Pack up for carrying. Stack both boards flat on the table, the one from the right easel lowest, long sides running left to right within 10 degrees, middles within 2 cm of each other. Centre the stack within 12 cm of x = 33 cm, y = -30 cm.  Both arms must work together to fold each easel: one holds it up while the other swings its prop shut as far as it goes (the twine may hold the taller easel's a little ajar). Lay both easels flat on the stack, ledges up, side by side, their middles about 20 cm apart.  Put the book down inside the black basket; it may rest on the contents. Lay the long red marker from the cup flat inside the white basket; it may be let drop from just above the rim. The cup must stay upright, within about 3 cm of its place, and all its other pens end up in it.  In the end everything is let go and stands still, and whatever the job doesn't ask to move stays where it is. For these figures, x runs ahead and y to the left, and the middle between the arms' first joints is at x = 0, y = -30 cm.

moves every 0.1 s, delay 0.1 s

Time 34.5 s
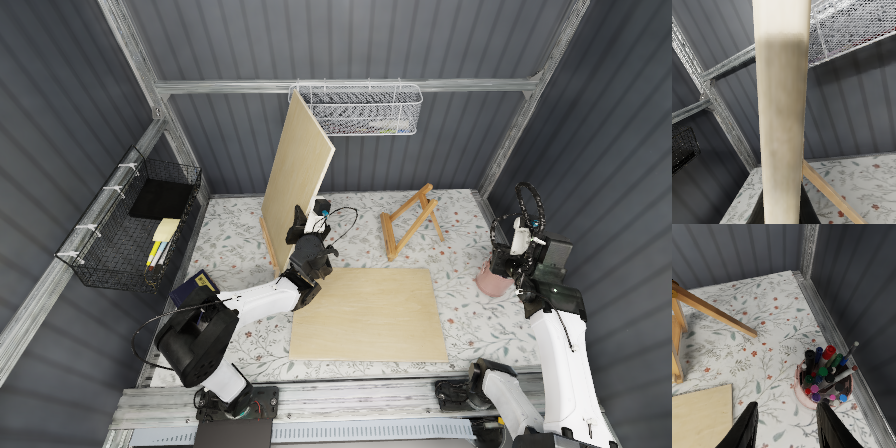C551 R609658357520558579597500475040 L476643383468489594585540534008

L504453480510500503492
L504443477511500505492
L503444479511500504492
L502444482512501502492
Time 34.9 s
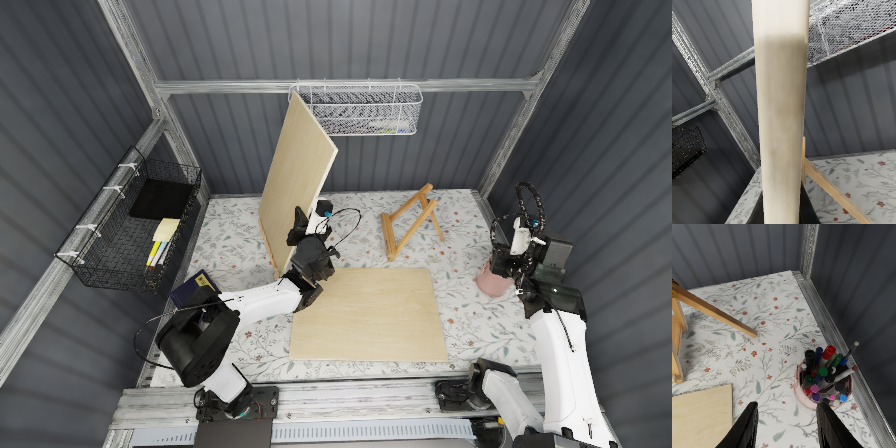C551 R609658357520558579597500475040 L476643381466489593583543535008

L502445484512502500492
L501445484513502500492
L501445485513503500492
L501446485513503500492
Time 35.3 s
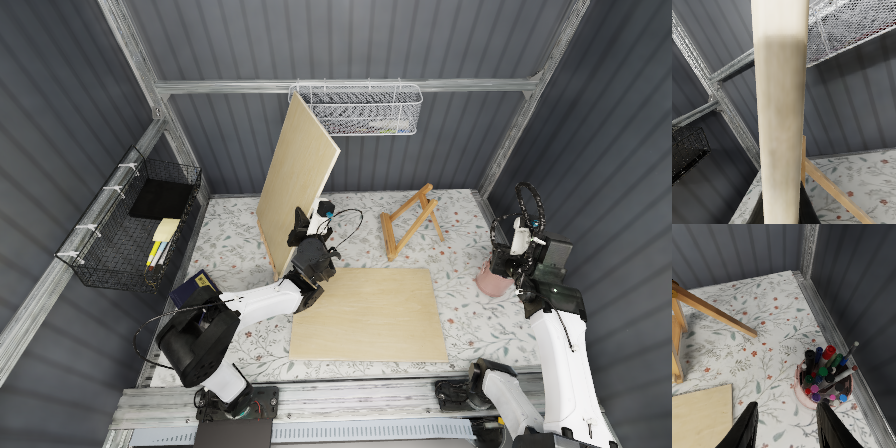C551 R609658357520558579597500475040 L476643381465489593582545536008

L500447486513503499492
L498449488513502496492
L497453490513502494492
L497462492513503492492
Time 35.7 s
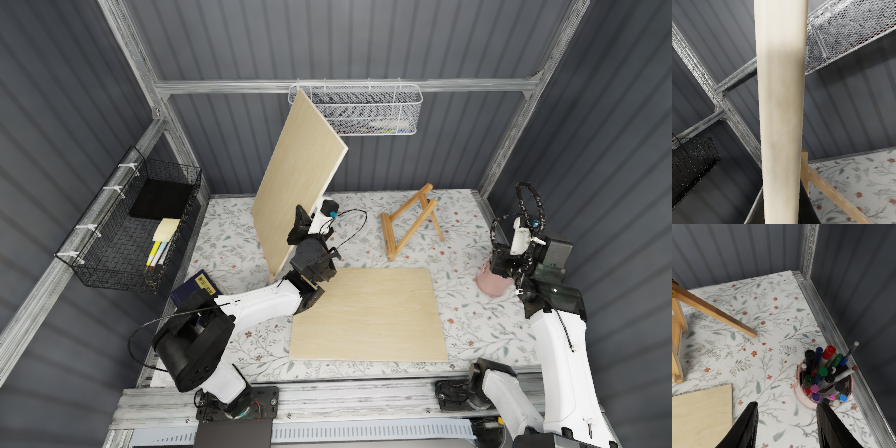C551 R609658357520558579597500475040 L477637379466486593579550536008

L500475494511503492492
L502487497508503493492
L504493499506503495492
L504496501504503496492
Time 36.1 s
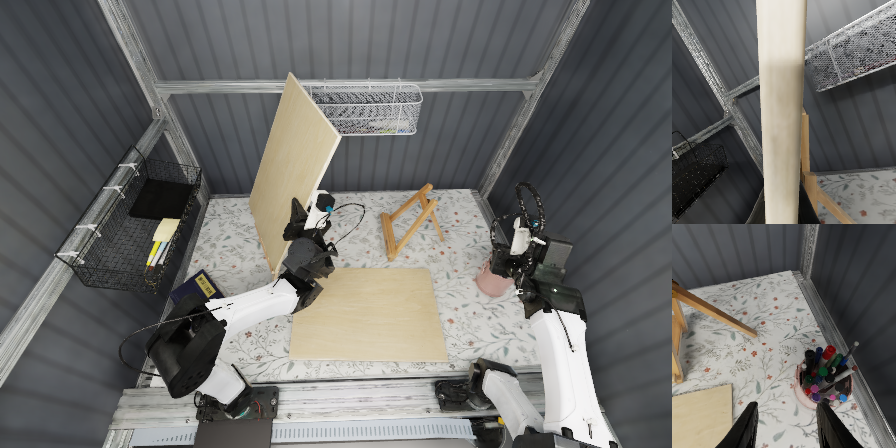C551 R609658357520558579597500475040 L476630377465481592581544539008

L504498501503503498492
L504500502502503499492
L504502503
L503503503
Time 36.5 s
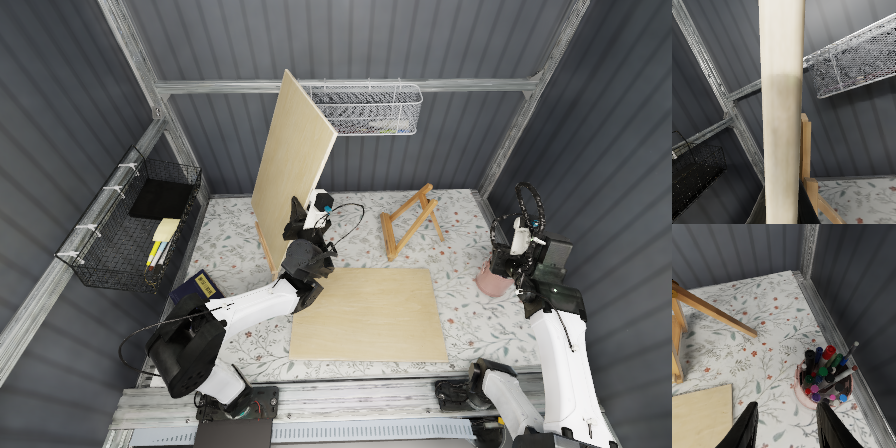C551 R609658357520558579597500475040 L476628376466479592583540540008

L502504503
L502505502
L501505502
L501505501
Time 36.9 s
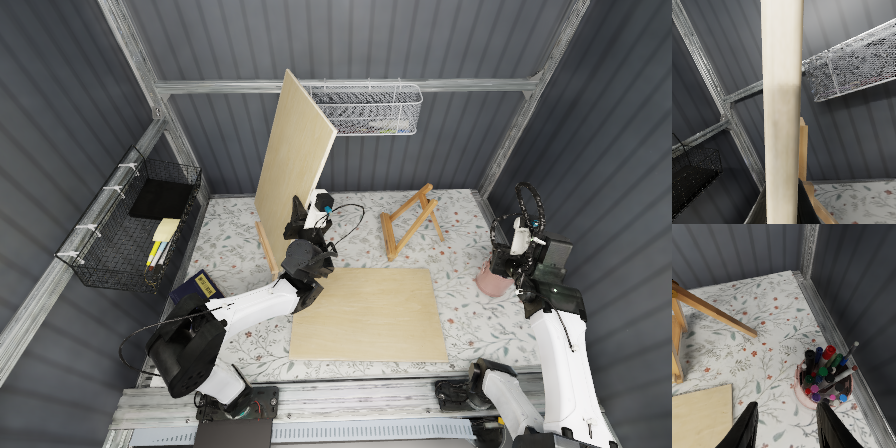C551 R609658357520558579597500475040 L477628377468478592584539538008

L500504501
L500503500
L500503500
L500503500
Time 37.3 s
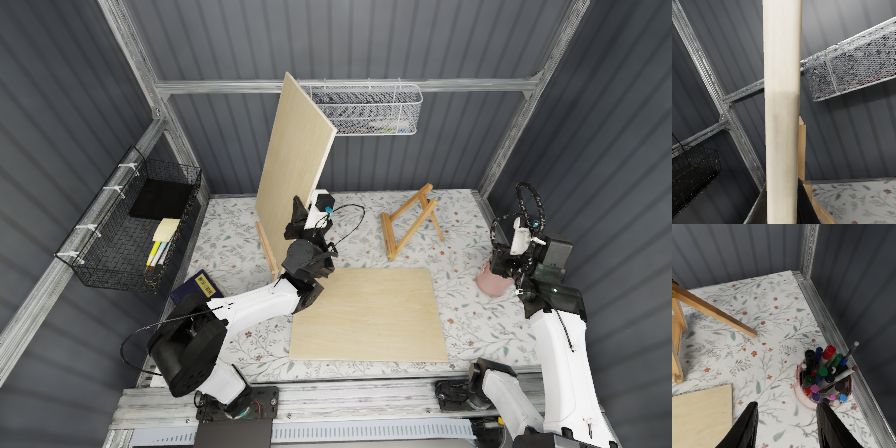C551 R609658357520558579597500475040 L477629377468478592584539538008

L499503500
L499503501
L499503500
L499503500
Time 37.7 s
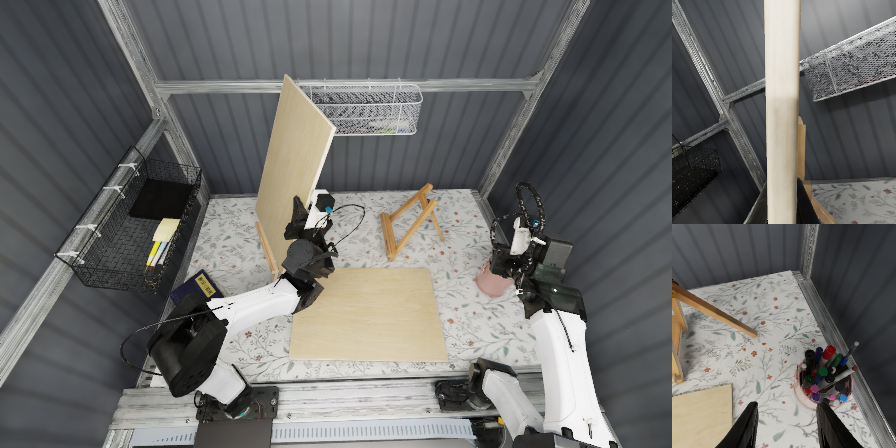C551 R609658357520558579597500475040 L477629377468478592584540538008

L499502500
L499502500
L499502500
hold
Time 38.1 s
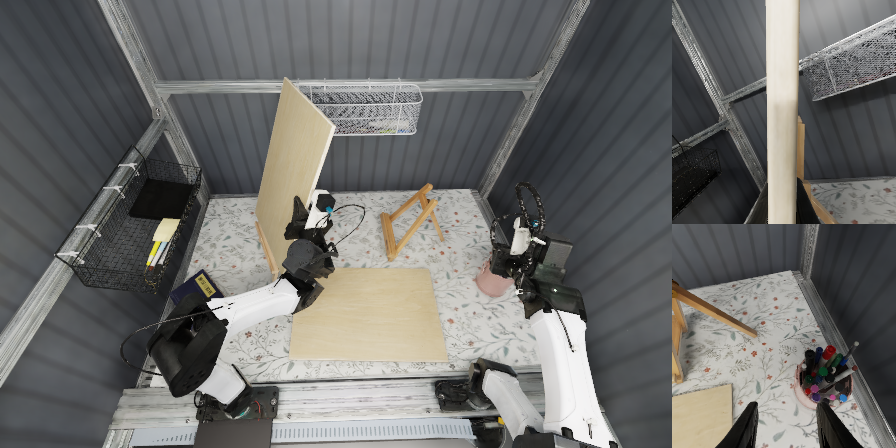C551 R609658357520558579597500475040 L477629377469478592583540538008

hold
hold
hold
hold
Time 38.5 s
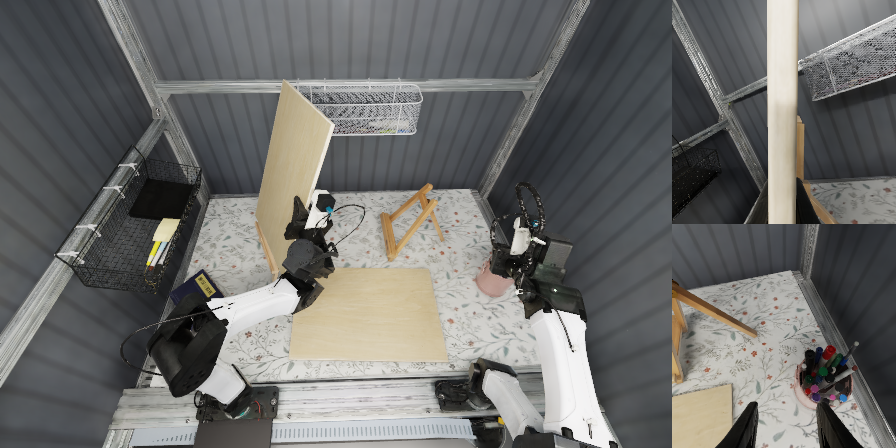C551 R609658357520558579597500475040 L477629377469478592583540538008

hold
L501499494499499504492
L502497489499499507492
L502494484498499511492
L502489480499499512492
L500482475501498514492
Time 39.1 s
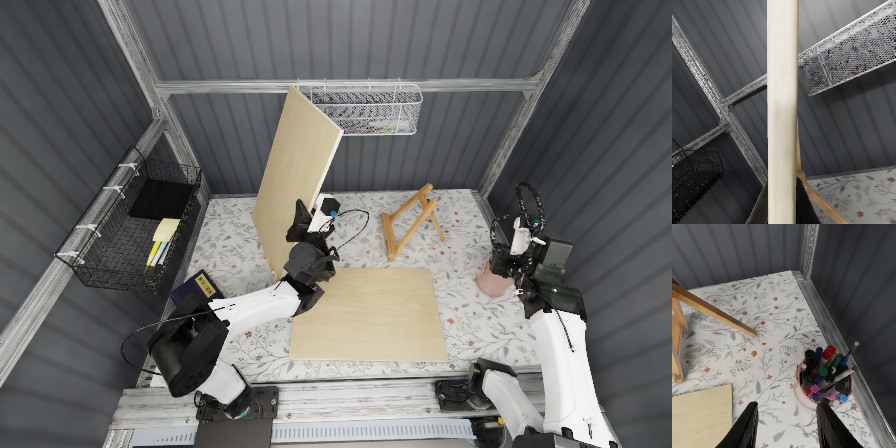C551 R609658357520558579597500475040 L479631376471479593580549535008

L497476471502498514492
L498473465502498518492
L500473461502499521492
L503475459501500524492
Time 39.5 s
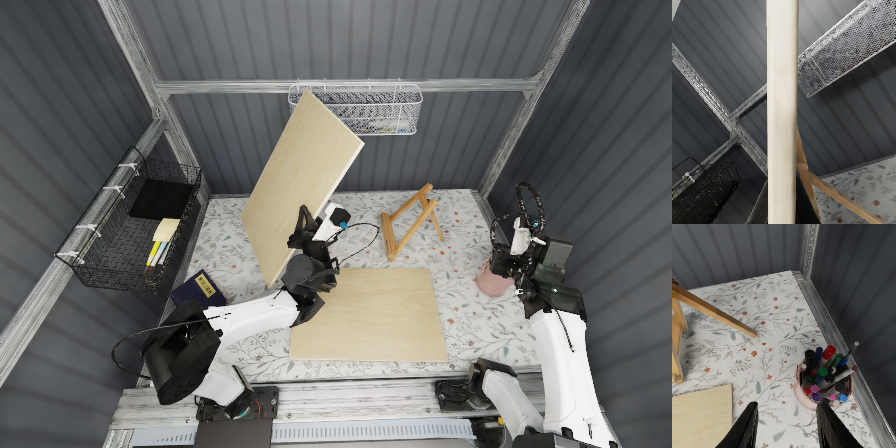C551 R609658357520558579597500475040 L482629368476477594570563533008

L506478459500501526492
L509482460500502527492
L511486461499503528492
L515491461499504529492
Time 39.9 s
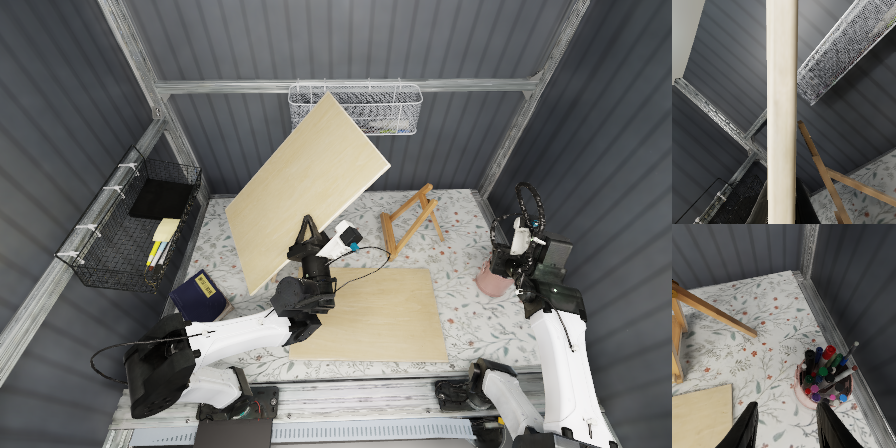C551 R609658357520558579597500475040 L486624356486473595556577530008

L519495461498506530492
L522499462498507530492
L525503463497508530492
L520505474498506526492
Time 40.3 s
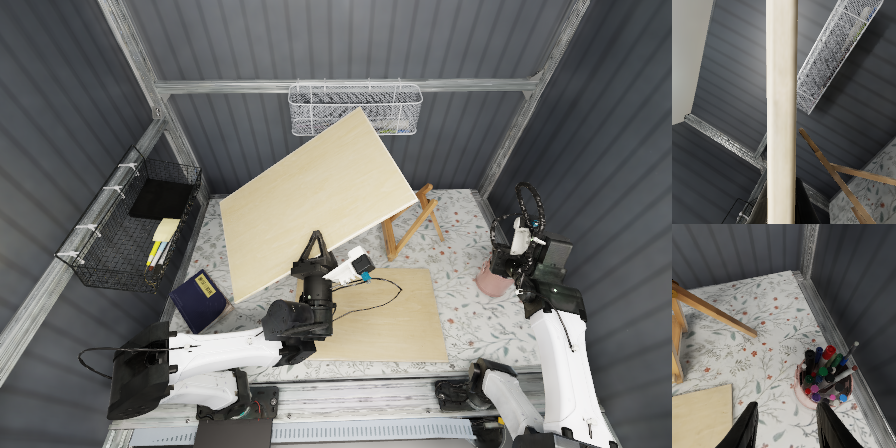C551 R609658357520558579597500475040 L492622343500474596542588524008

L523511475497507526492
L527516473496508526492
L527518472496508525492
L531520470497509525492
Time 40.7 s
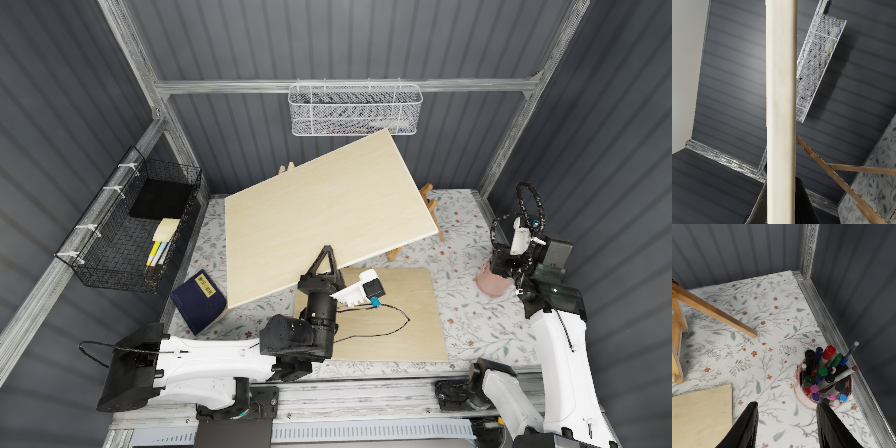C551 R609658357520558579597500475040 L498624334512478597530594517008

L532522470497509525492
L532525470497508524492
L525521478498506521492
L526523479499505519492
